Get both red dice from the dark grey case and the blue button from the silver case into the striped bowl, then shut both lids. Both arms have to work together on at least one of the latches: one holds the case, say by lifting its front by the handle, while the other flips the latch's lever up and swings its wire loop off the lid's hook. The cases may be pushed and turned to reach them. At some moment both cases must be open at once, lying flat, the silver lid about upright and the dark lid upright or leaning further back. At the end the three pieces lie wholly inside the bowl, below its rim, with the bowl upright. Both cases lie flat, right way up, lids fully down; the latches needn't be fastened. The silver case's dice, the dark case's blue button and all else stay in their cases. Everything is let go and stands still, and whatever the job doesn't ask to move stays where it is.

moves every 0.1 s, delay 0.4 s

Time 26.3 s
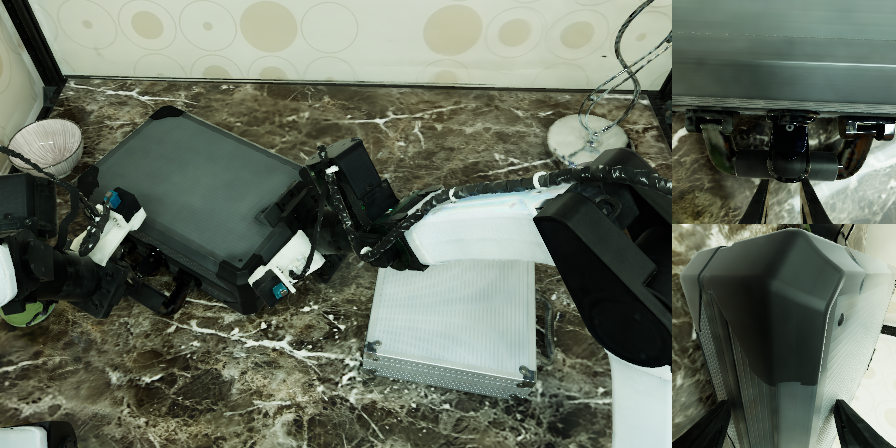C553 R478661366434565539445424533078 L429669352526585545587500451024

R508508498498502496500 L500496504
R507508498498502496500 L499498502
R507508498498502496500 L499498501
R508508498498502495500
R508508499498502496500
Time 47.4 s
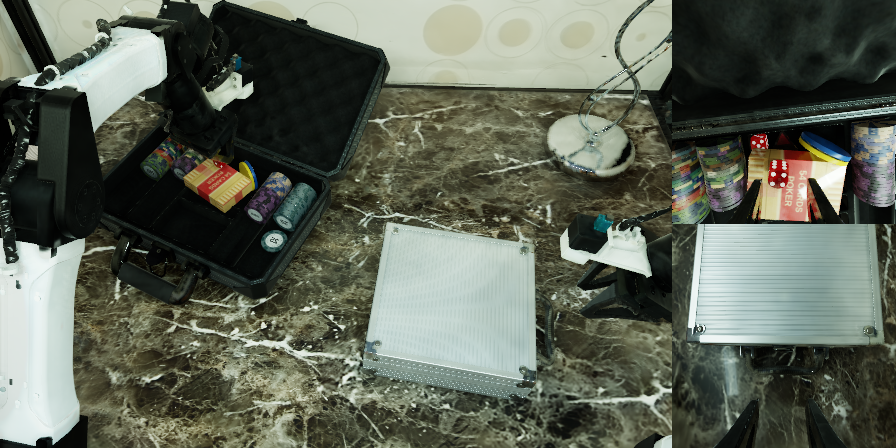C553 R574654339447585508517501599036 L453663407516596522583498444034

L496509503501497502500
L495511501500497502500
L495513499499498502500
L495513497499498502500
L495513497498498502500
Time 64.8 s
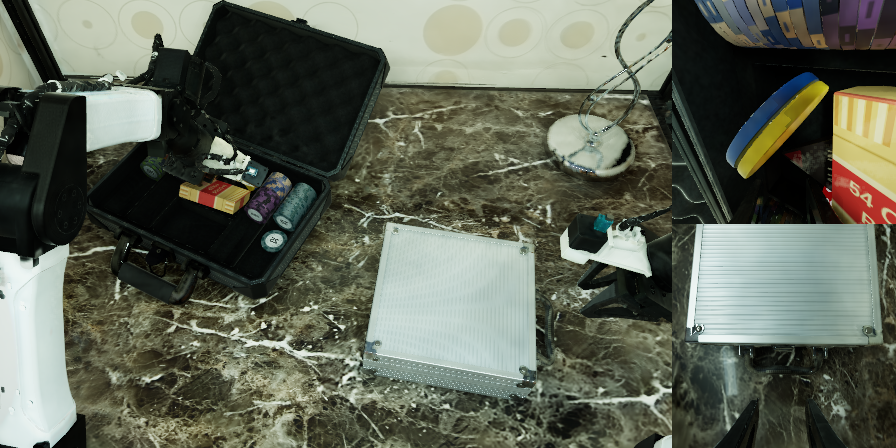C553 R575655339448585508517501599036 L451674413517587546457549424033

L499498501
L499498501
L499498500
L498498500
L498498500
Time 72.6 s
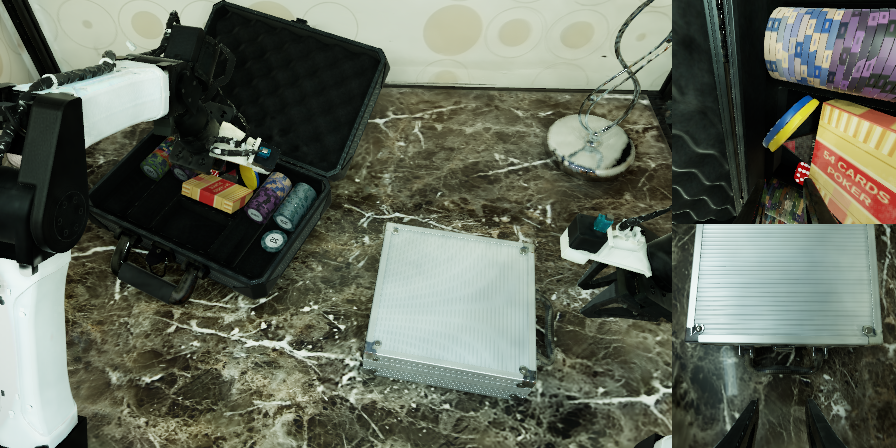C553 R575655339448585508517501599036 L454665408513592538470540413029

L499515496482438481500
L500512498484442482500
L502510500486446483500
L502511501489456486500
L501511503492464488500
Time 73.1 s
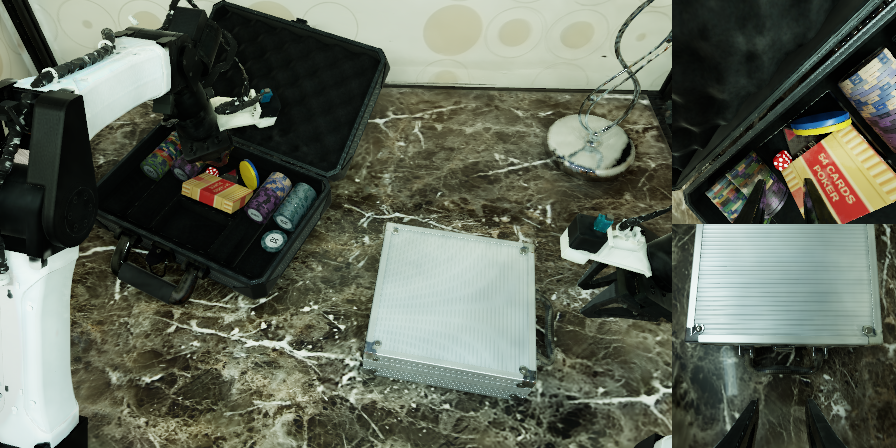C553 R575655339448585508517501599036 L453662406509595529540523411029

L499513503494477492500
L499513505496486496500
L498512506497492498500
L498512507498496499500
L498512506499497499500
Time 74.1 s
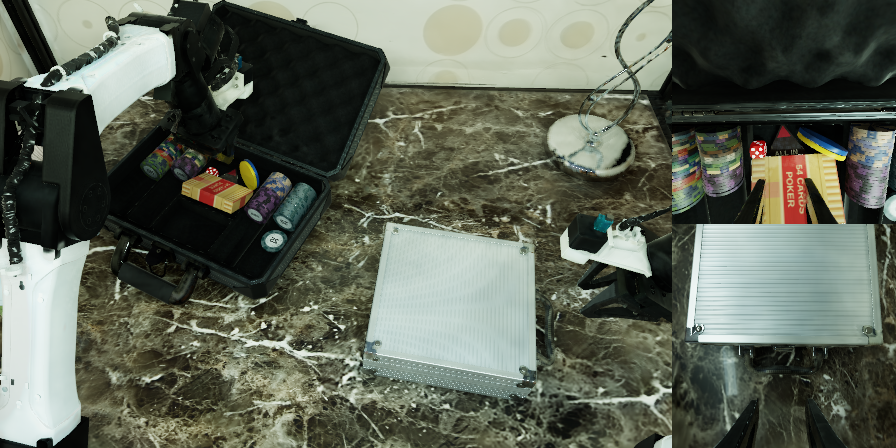C553 R575655339448585508517501599036 L454662405511597520588500452029

L501496503
L501497502
L501497501
L500498500
hold
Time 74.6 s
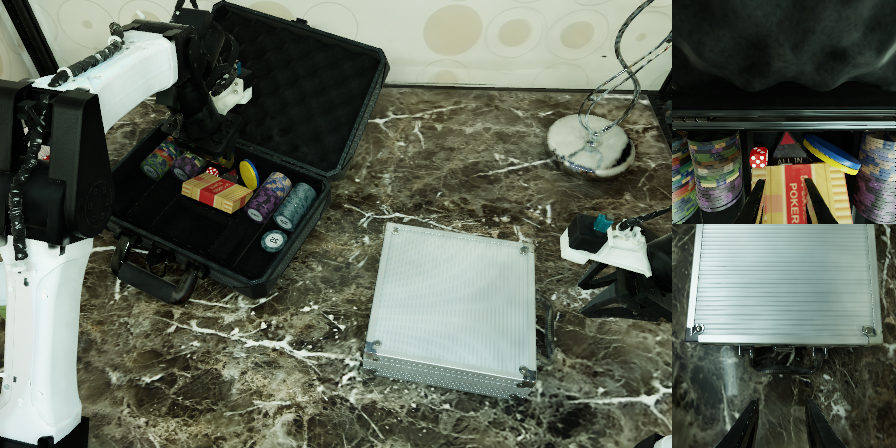C553 R575655339448585508517501599036 L453665406510597520589500454029

hold
hold
L500500499501512504478
L500500499502524509478
L500500501504541514490
L500501502505552518500
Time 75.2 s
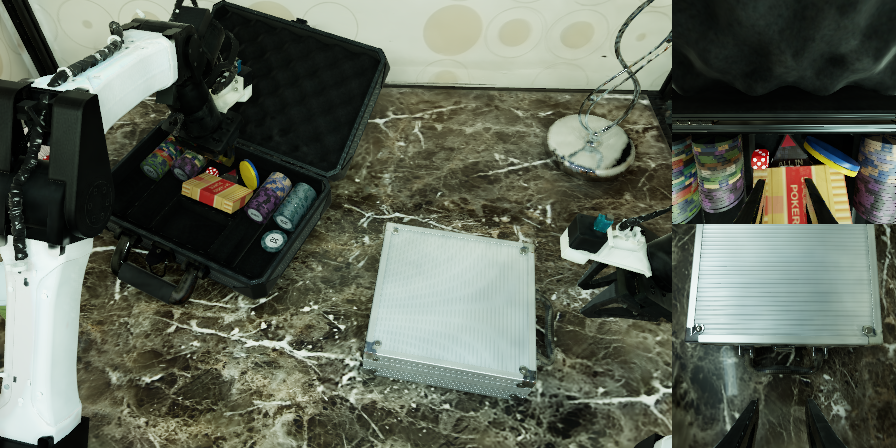C553 R575655339448585508517501599036 L454665407511597521589500454029

L499502502506560521500
L501506501505564523500
L502508500505566524500
L502508501506567525500
L502508502506563523500
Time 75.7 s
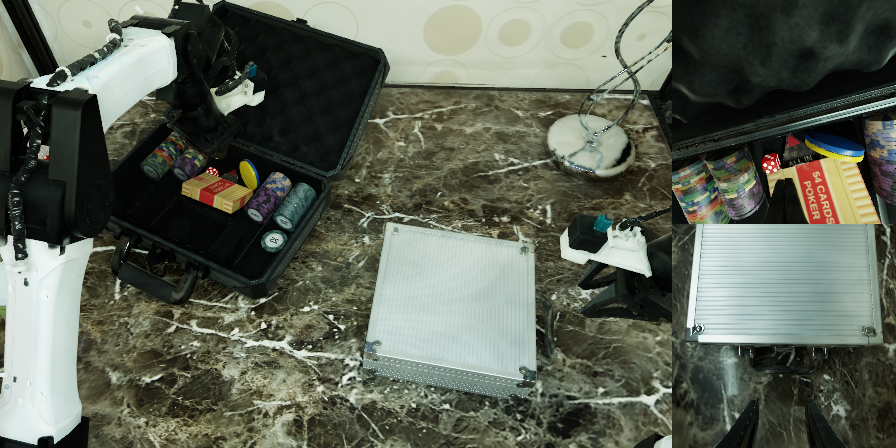C553 R575655339448585508517501599036 L453664408509597523567511427002

L501509499505559522500
L500507497503548518500
L500505496502539514500
L501501496501526510500
L501500496500516507500
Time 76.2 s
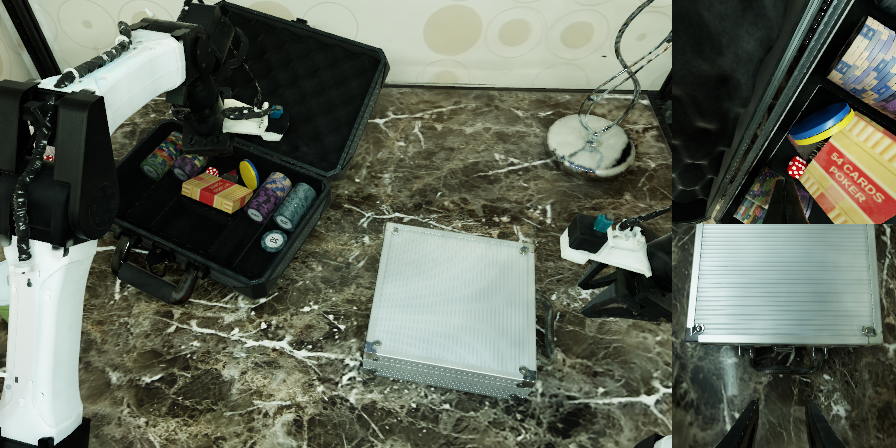C553 R575655339448585508517501599036 L454664410505596526495527404002

L501499495500509504500
L501499495500505503500
L501499495499503503500
L501500494499503502500
L500499494499502502500
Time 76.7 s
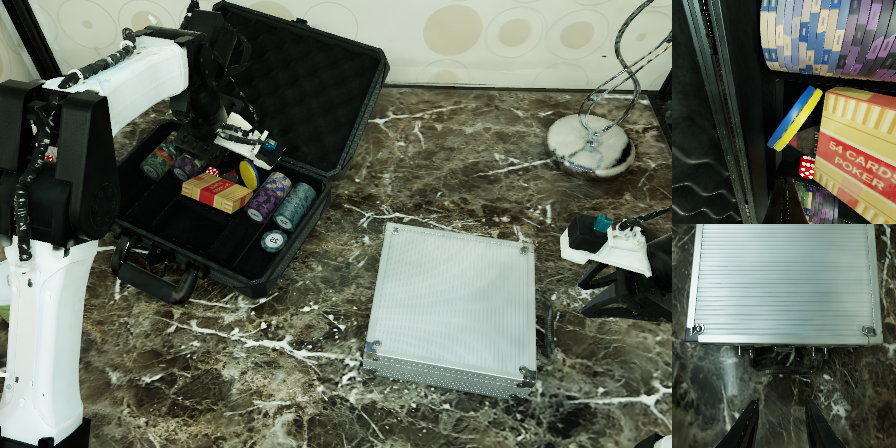C553 R575655339448585508517501599036 L454666410504596528457526414002

L500499495
L499496498
L500494500
L500495500
L500496500
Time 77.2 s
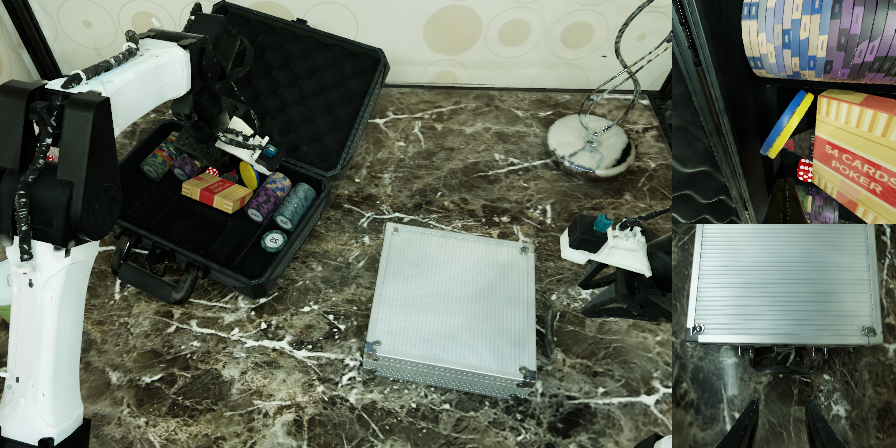C553 R575655339448585508517501599036 L454667409503596527453525415002

hold
hold
L500502499
hold
hold
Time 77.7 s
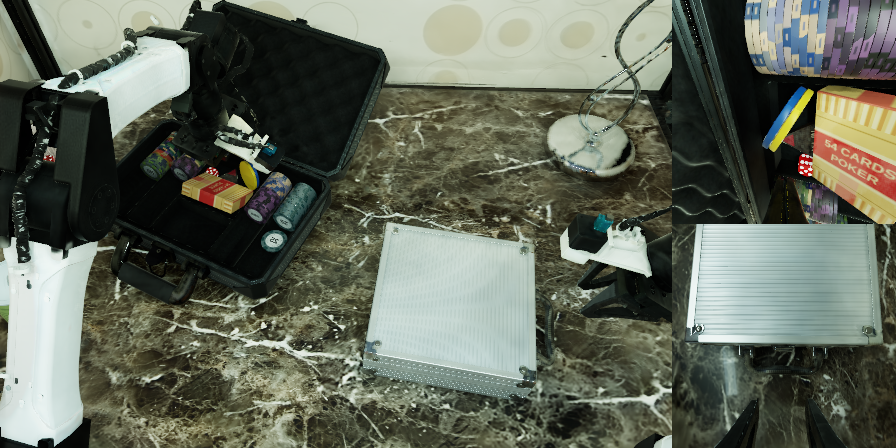C553 R575655339448585508517501599036 L454666410502596528453526416002

hold
L501506501
L501511503501500500500
L501516503
L501519503
L501519504
L500519505
L500519503501500500526
L499517502501500500526
L498513500500500500514
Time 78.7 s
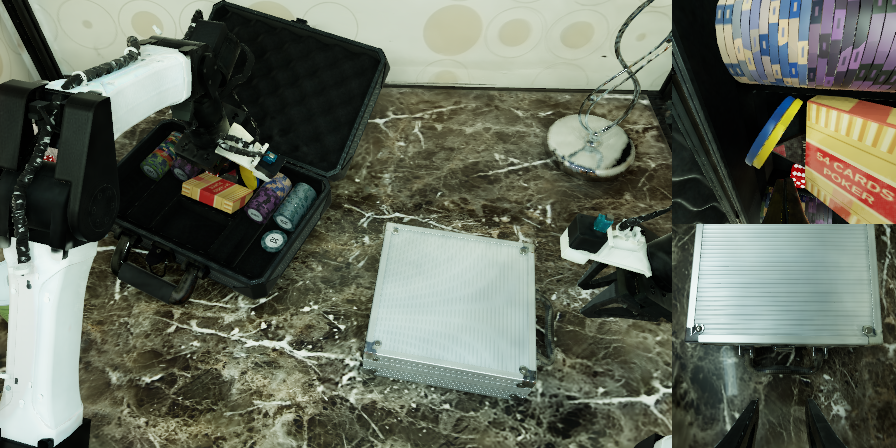C553 R575655339448585508517501599036 L454669408502596527453525415002

L497510496
L496508492
L494506489
L494505488
L494505488
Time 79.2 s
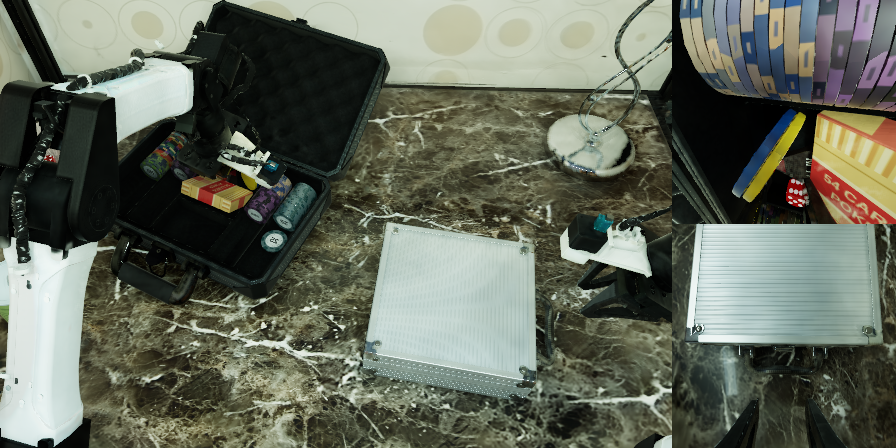C553 R575655339448585508517501599036 L454673409503595530453528416028

L494506487497500500500
L493506485496500500500
L494506487496500500500
L495506490496500500500
L495507492496500500500
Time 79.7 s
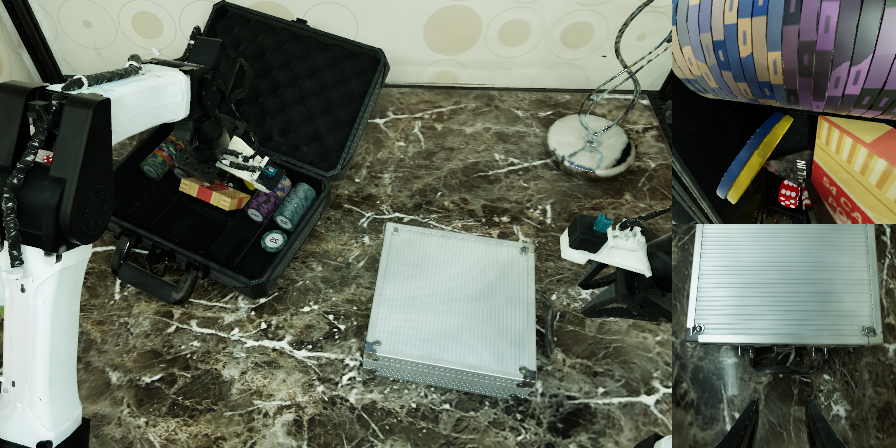C553 R575655339448585508517501599036 L453673407503595531453529417028

L495507492496500501500
L495507492495500501500
L495507492495500500500
L495507492496500501500
L495507492496500501500
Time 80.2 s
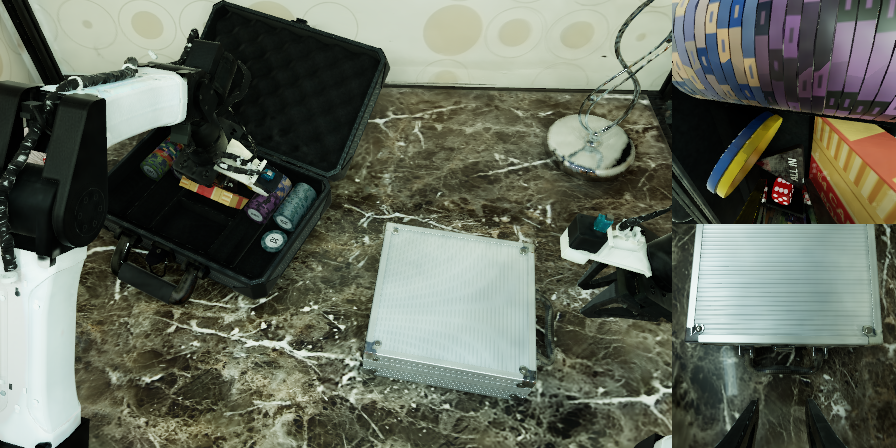C553 R575655339448585508517501599036 L453673406503595532453529417028

L496506492496500501500
L495506492496500501500
L495507494494499502500
L495507496493499503500
L496506500492499504500
L497508504492499503500
L496511507493499503500
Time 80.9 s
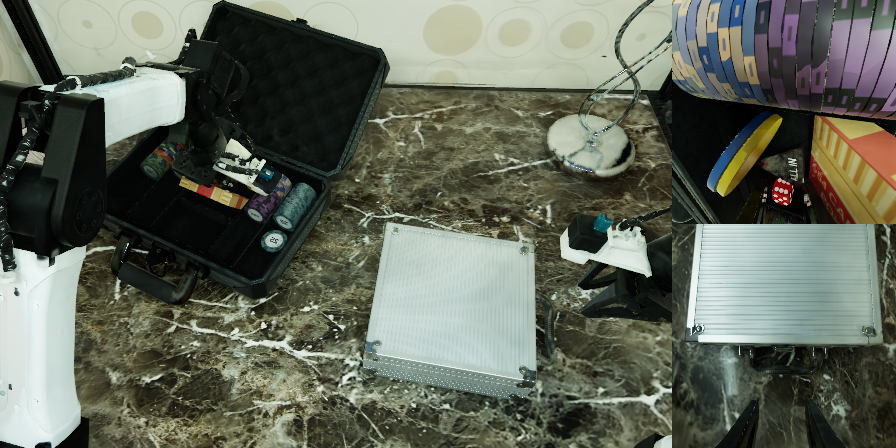C553 R575655339448585508517501599036 L453673406505595531453530417028

L494511509495499503500
L492511509496499503500
L492510510497499503500
L493510509498499503500
L494509510
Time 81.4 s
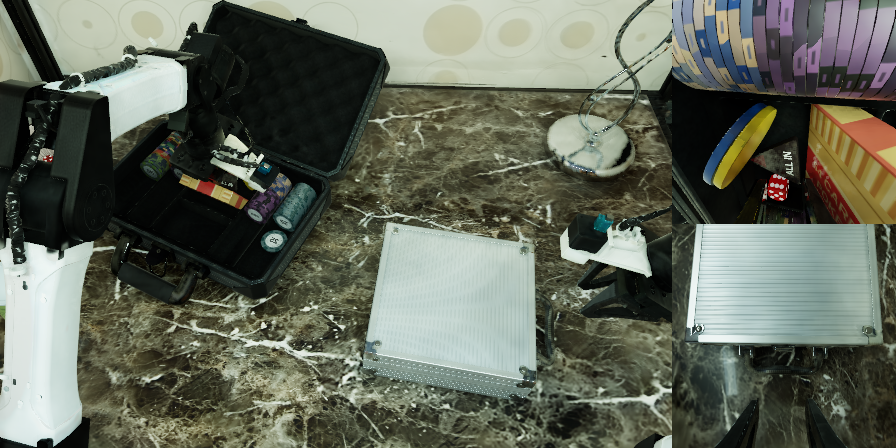C553 R575655339448585508517501599036 L452673406502597523453522415028

L494509511
L493510512499499503500
L494509512
L496508510
L499507509
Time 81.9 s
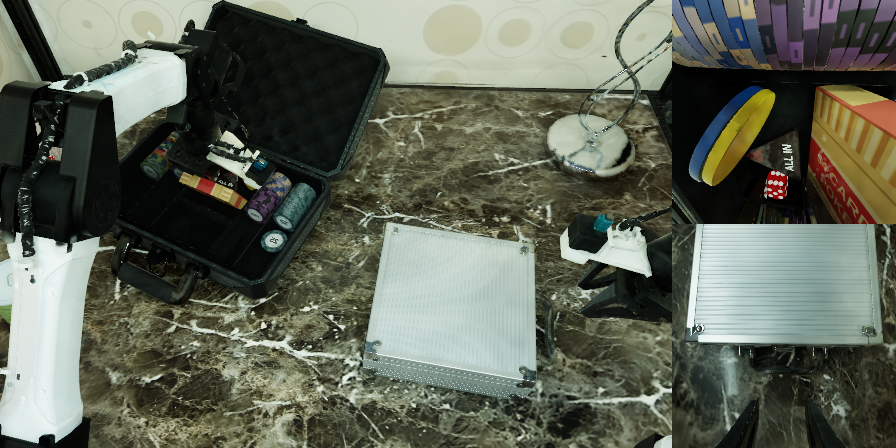C553 R575655339448585508517501599036 L449674407501598520453518414028

L499507509
L499507509
L499507509
L499507508
L500504507
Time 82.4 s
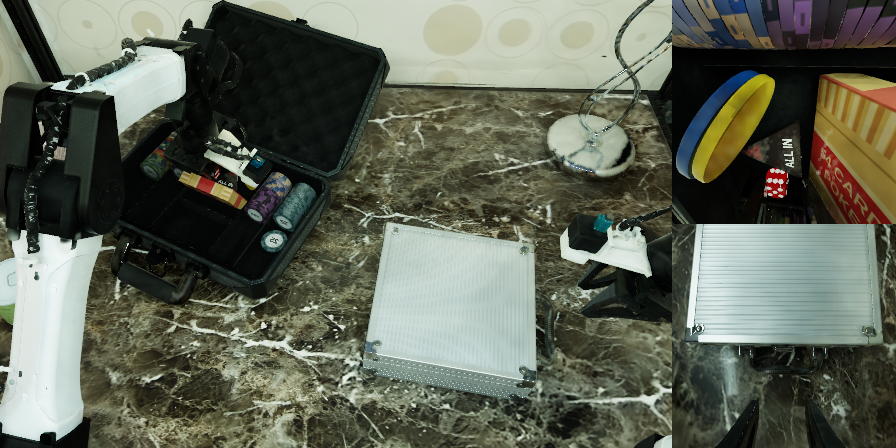C553 R575655339448585508517501599036 L448674408500598518453515413028

L500502506
L499502506
L499501506
L499500505
L499500505
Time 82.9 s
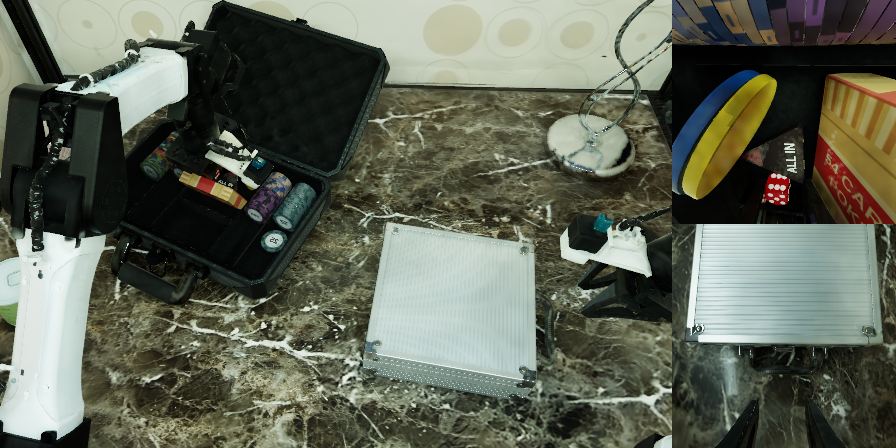C553 R575655339448585508517501599036 L448676409499599517452514413028

L498499505
L498499505
L498498505502500500473
L498499504502500500473
L499498504502500499487
L499498504502500499487
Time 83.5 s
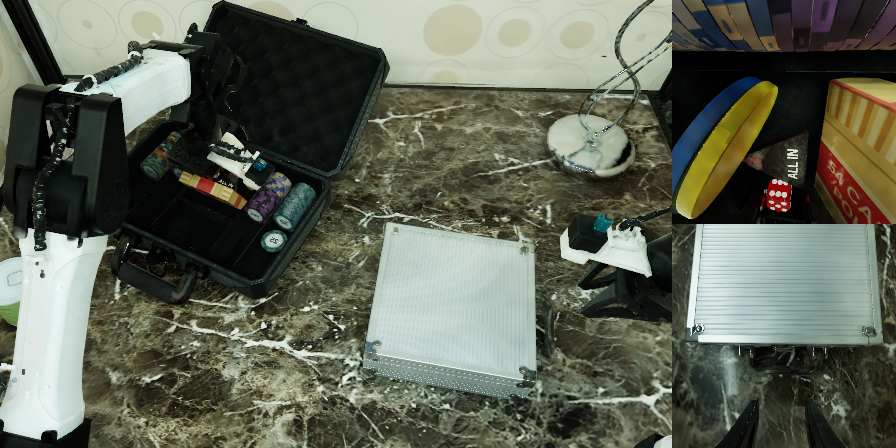C553 R575655339448585508517501599036 L448676409498599517452514413028

L499498504502500499487
L500494502
L500491501
L501480500
L502469499503500498490
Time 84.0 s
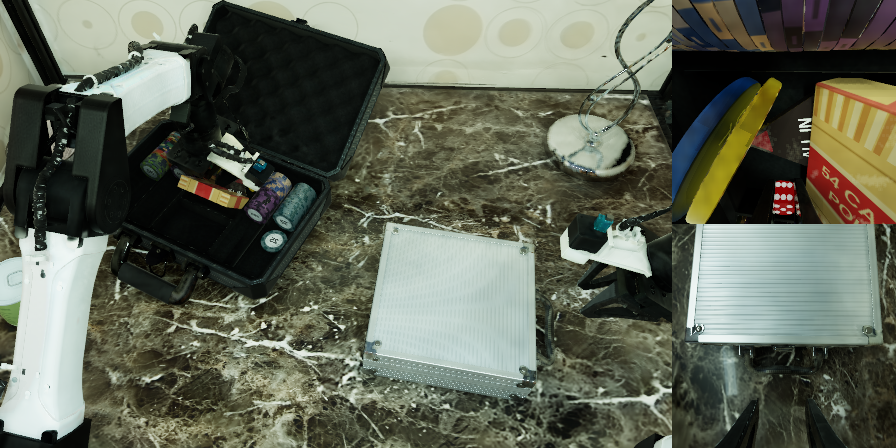C553 R575655339448585508517501599036 L448677408498599516452513413015

L502450498504500497490
L502432497507501496490
L500412497507498496490
L497399495506496496490
L492414500508486493490
L492442495508478488490
L490473486503471485490
L489484487502466483490
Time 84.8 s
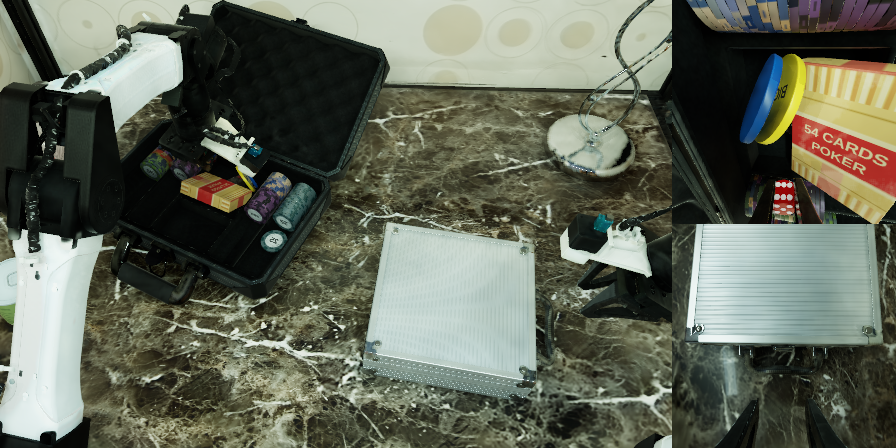C553 R575655339448585508517501599036 L446665411498598520454517413015

L489482491505464482490
L491477494508463482490
L492472495509463482490
L493470498511463481490
L493472498511463481490
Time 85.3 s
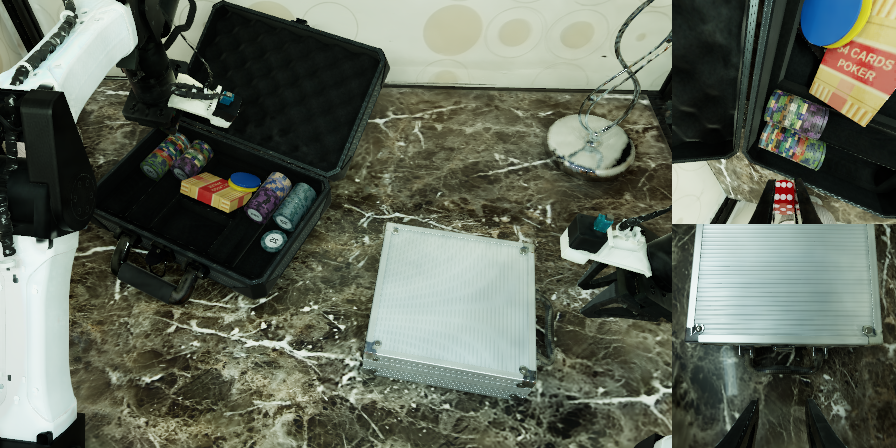C553 R575655339448585508517501599036 L434653412496596526486525404015

L492475497510462481490
L492475498510462481490
L493475499510463481490
L492475498510463482490
L492475498510463482490
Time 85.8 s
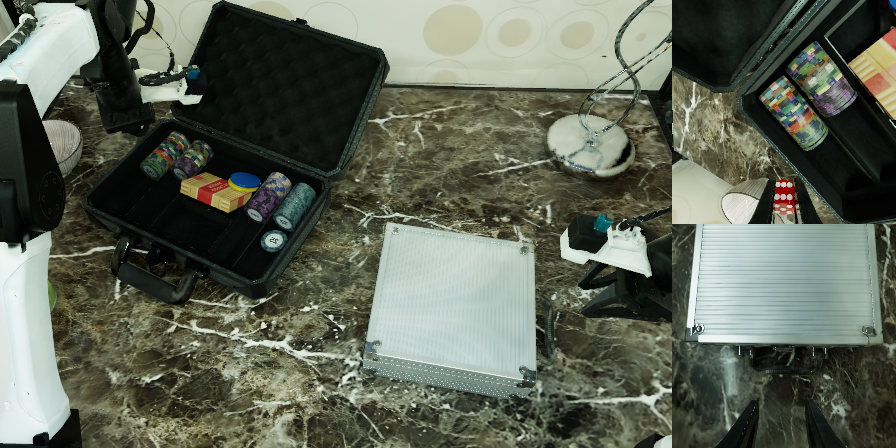C553 R575655339448585508517501599036 L422653411493595530536530412015

L492475498510462482490
L491475498511462482490
L491475498511462483490
L490475498510462483490
L490474499510462484490
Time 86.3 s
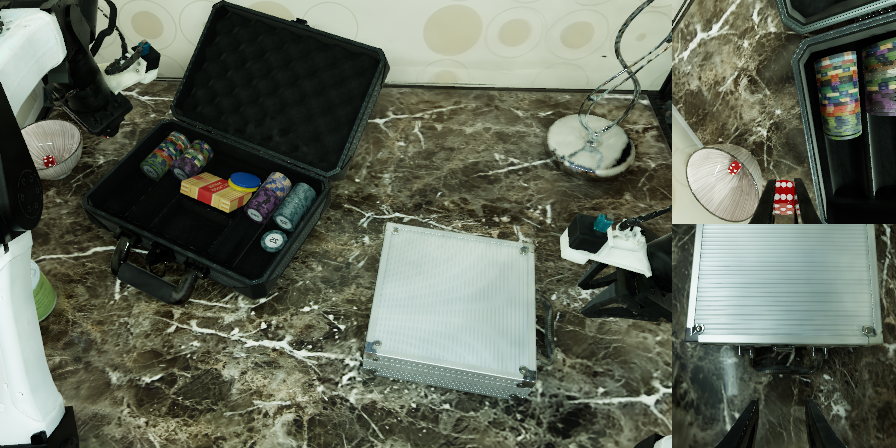C553 R575655339448585508517501599036 L411654411490594532578527443015

L489474500511462484490
L488475502511463485490
L486476504511463485490
L479482506510472488490
L473493505508481490490
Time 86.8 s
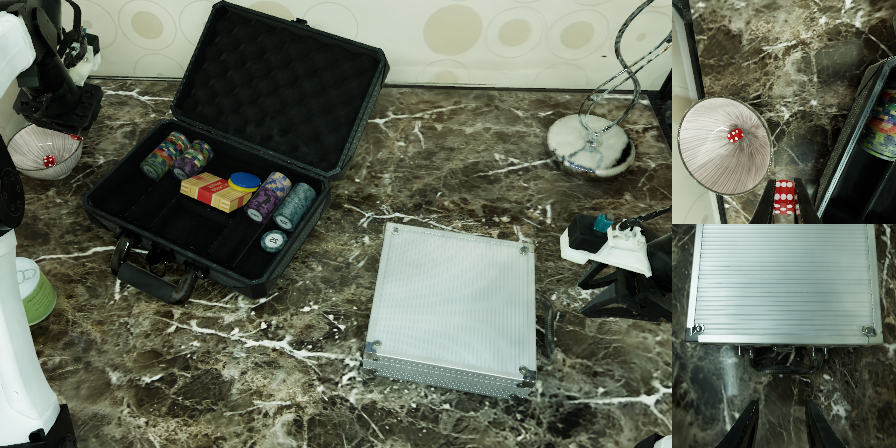C553 R575655339448585508517501599036 L400654410488594532598516490015

L476505502504491492490
L482509503502497494490
L499500507503501495490
L512491511505504496490
L518484512506505496490
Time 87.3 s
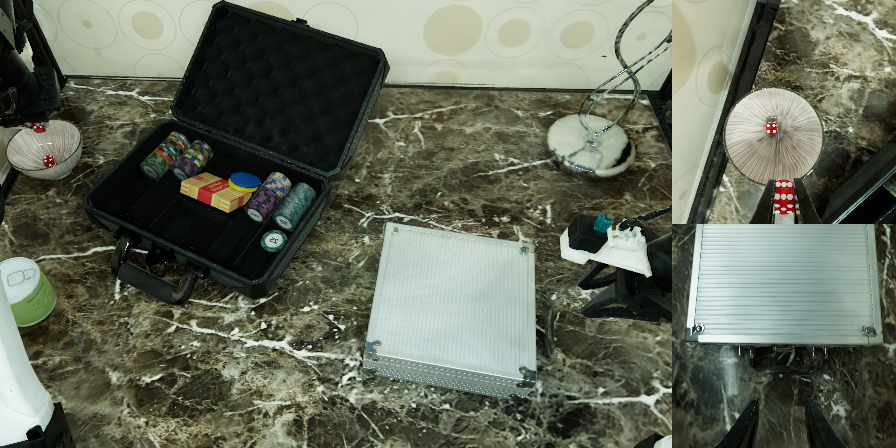C553 R575655339448585508517501599036 L385651410483592534595506531014

L519484512506505497490
L520484511505505497490
L520484511505505497490
L517485509504505497490
L512487506503503498490
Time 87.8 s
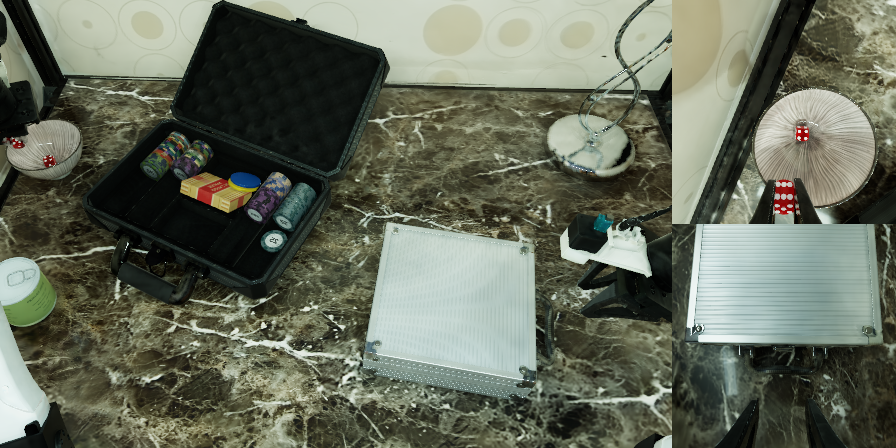C553 R575655339448585508517501599036 L377656408483593531593505536014

L506490501
L502493498
L500495497
L499494497
L499494499
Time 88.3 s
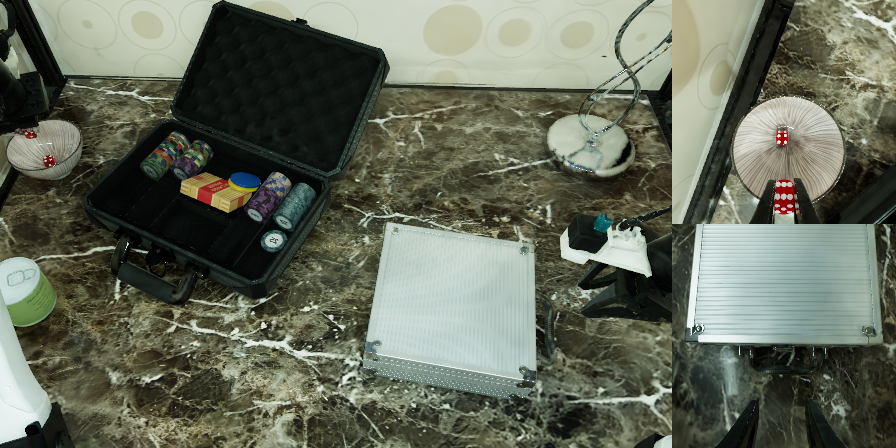C553 R575655339448585508517501599036 L382654412487593535595501533014

L499494500
L499496500
hold
hold
hold
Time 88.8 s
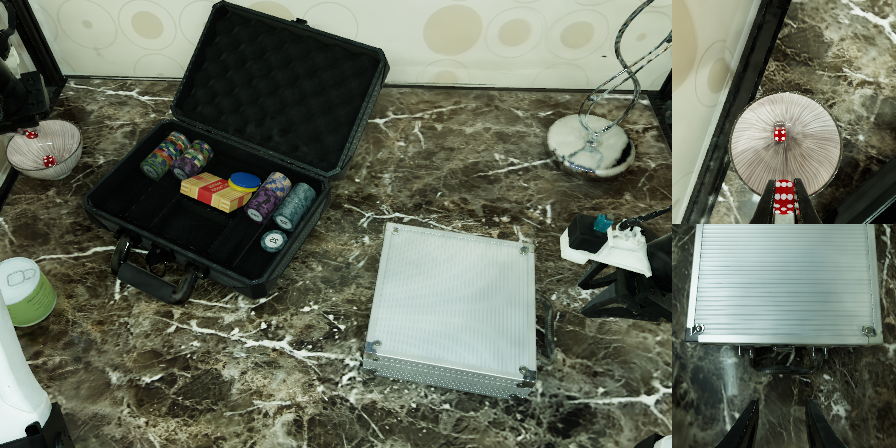C553 R575655339448585508517501599036 L382654411488593535595500532014

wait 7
L500513510501500500490
L499524518502500501490
L499526519
L500537519
L500545515
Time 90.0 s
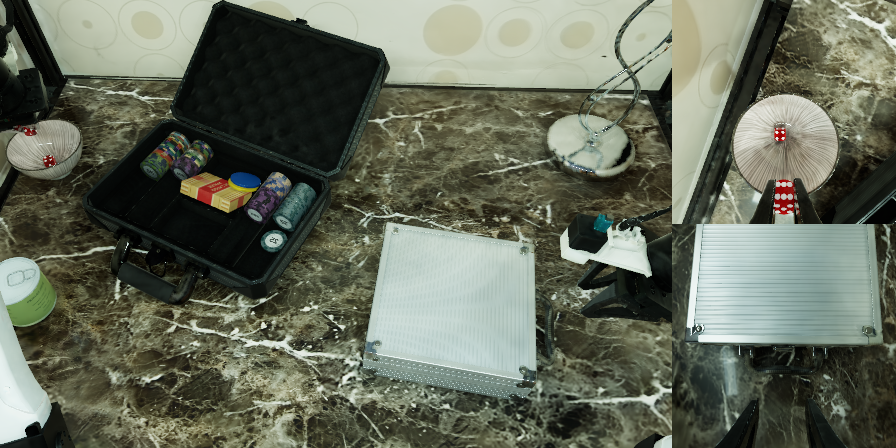C553 R575655339448585508517501599036 L382652411487593536595500532014

L499546513
L499538509
L499535504497499499490
L500535500497499499490
L501537498496499499490
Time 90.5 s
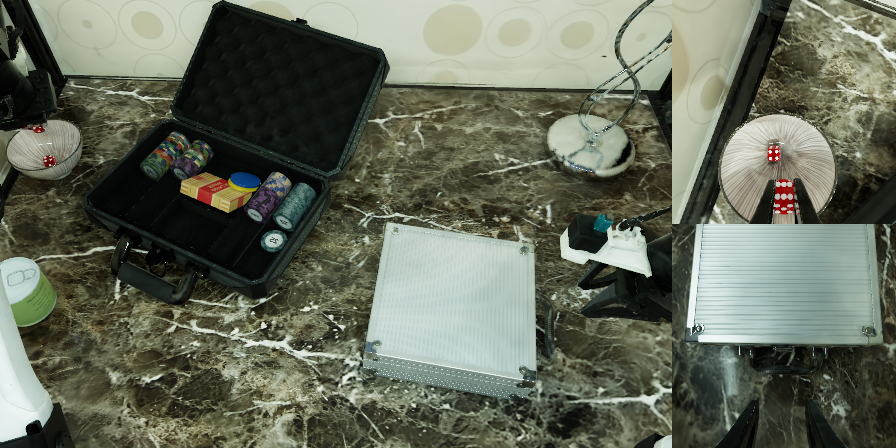C553 R575655339448585508517501599036 L383657417487591539595500531014

L502537497495499498490
L501532498496499498490
L501533499496499499490
L502536497495499498490
L502536496495499498490
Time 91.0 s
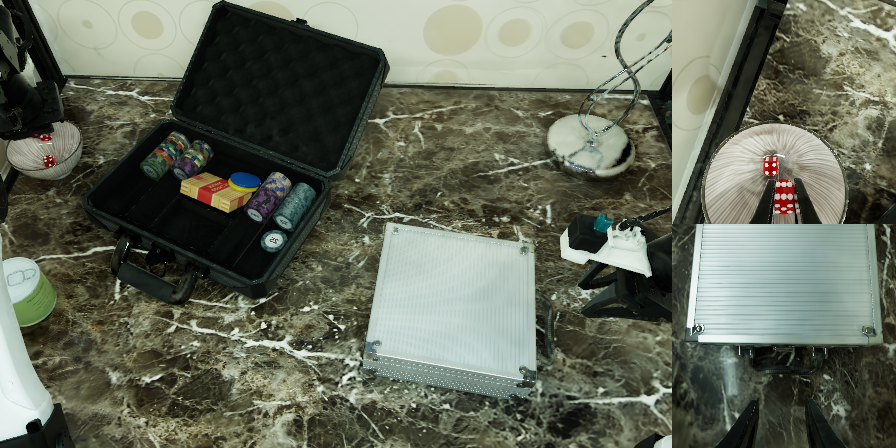C553 R575655339448585508517501599036 L383662418487591540595500531014

L502533496495499498490
L502531497495499498490
L501528497495499498490
L501528498495499498490
L501527498495499498490
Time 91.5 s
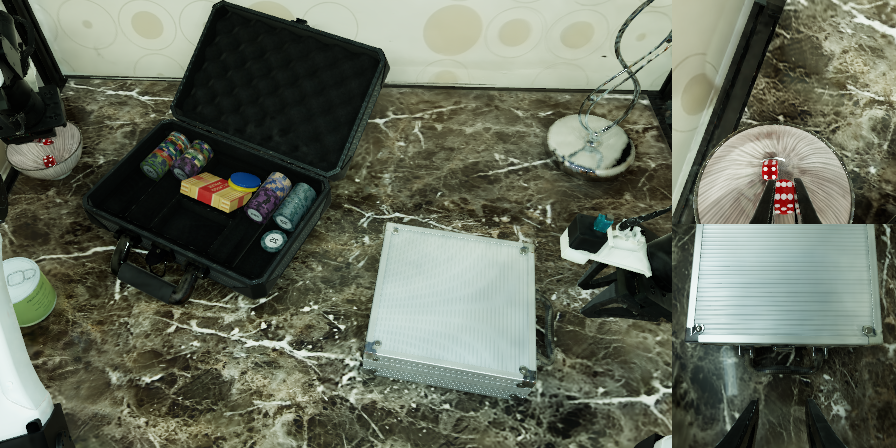C553 R575655339448585508517501599036 L382664418487591540595500532014

L501526498495499498490
L501522498496499499490
L501511499
hold
L500497501
